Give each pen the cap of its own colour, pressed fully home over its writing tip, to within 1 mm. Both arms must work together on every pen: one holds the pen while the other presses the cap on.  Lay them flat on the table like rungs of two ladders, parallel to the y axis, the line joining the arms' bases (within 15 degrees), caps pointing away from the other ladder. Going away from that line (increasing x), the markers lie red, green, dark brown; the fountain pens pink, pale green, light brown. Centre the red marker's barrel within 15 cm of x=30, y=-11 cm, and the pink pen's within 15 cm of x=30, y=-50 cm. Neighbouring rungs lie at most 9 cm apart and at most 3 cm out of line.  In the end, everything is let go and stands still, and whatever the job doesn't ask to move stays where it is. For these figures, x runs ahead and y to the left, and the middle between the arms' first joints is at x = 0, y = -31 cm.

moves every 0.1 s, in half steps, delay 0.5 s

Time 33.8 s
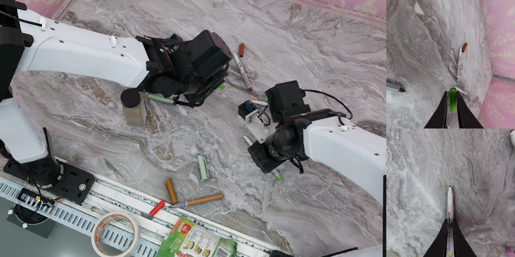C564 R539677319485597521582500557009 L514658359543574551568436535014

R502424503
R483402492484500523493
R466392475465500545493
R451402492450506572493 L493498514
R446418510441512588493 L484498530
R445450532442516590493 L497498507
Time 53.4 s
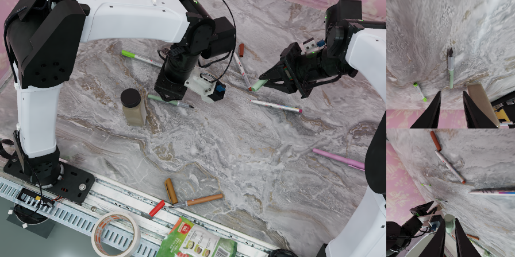C564 R539653355436573524555565448016 L483667355473596506473499404036

hold
L497516502
L495534503
L498552504
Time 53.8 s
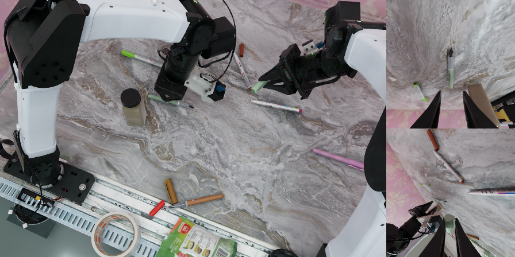C564 R539654355436573523555565448016 L484667355473596506473499404036

L503562508
L508558512
L507556510
L507544510
L503532508
L502524506
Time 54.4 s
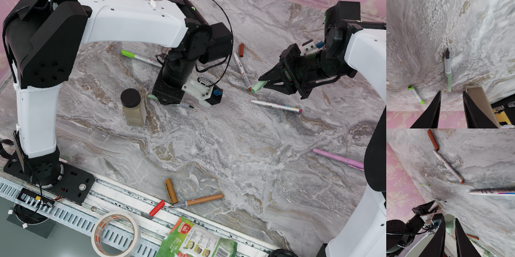C564 R539654355436573523555565448016 L482670354473596506473498404036

L499524506
L498522504498500504494
L497522502496500505494
L497518502498500504484
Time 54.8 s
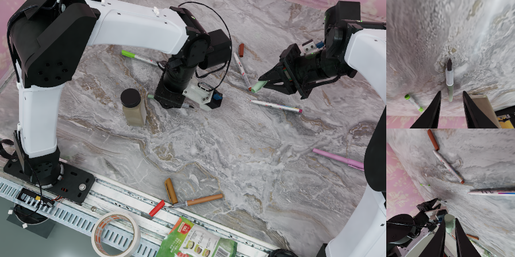C564 R539654355436573523555565448016 L483675355474596507473500404036

L498512501499500503487
L501506502500500500475
L501504502500500500482
L502506503500500500491
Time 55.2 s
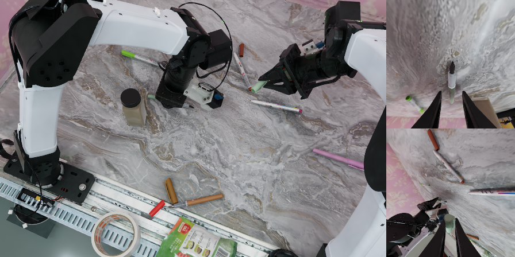C564 R539654355436573523555565448016 L483676355475596507473500404032

L501506502500500500491
L502490503500500500491
L501476502
L502450503
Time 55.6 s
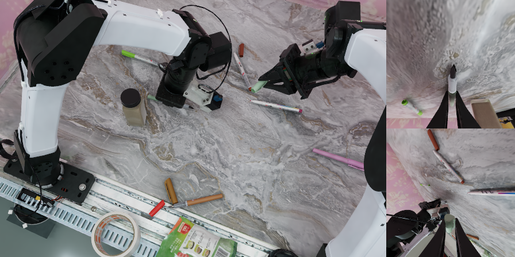C564 R539654355436573523555565448016 L483678355473596506473499404010

L501426502
L505398468497496502491
L504380430493490504491
L530382401481468493491
L557392380469450480491
L560416395457426471491
L551432410446412469491
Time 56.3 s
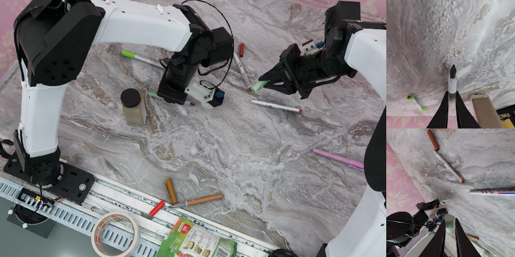C564 R539654355436573523555565448016 L484674356473596506473498404010

R493504514 L541442429438404472491
R483510528502502499490 L542440440433402473491
R454520543503500498490 L545440445430406475491
R428530546503498498490 L546442447427410477491
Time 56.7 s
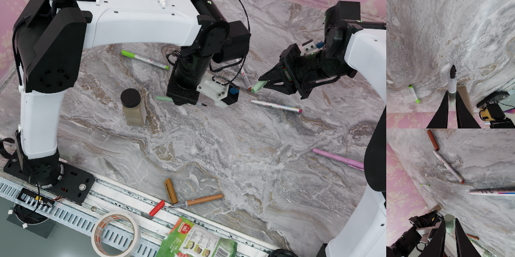C564 R539654355436573523555565448016 L491662345478597496484492402010

R428526515500496500490 L544456458430420482491
R443516483500498500490 L542466469433428487491
R474508476 L542482494454454490491
R494502480 L541496511476476492491
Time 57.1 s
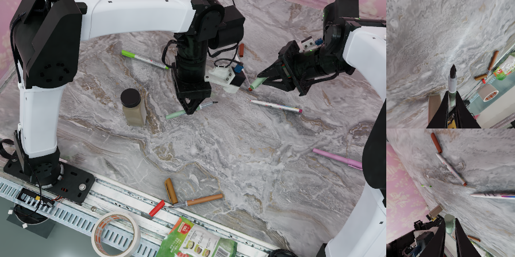C564 R538654357436573524555565448016 L497659337498593464525466410010

R503484498 L533498509488490496491
R506478501506502498490 L525488505494494494491
R506480498506502498490 L518472498496496493491
R505484497 L514468496496496493491
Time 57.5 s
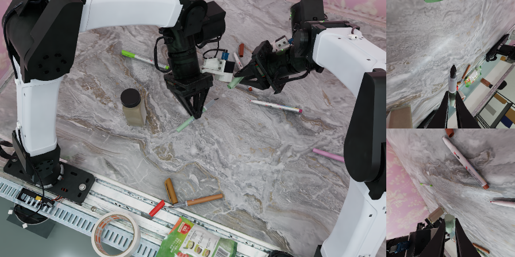C564 R526659359435573520557565450016 L501658334521578441554440440010

R504492495 L514470496496496493491
R502502496 L511472495496496493491
R501506497 L508474494497498495491
R499504498 L504478495
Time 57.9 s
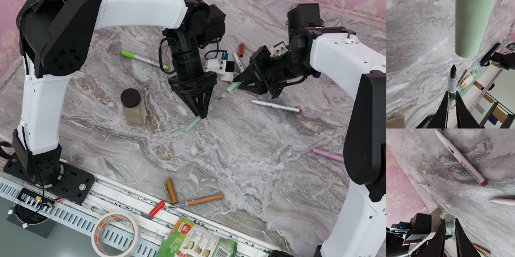C564 R525659358435573521557564449016 L504662336525574438557437447010

R499504498 L502482496
R499504498 L499488496
L498490497
L499492498
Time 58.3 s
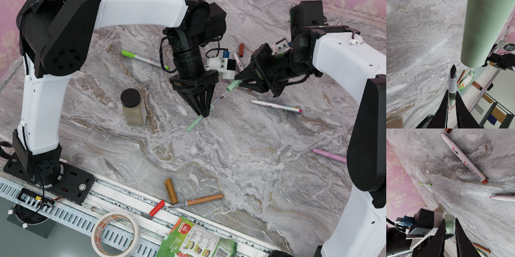C564 R526657358436573523557565450016 L505660336527573437557436449010

L500494500
hold
hold
hold
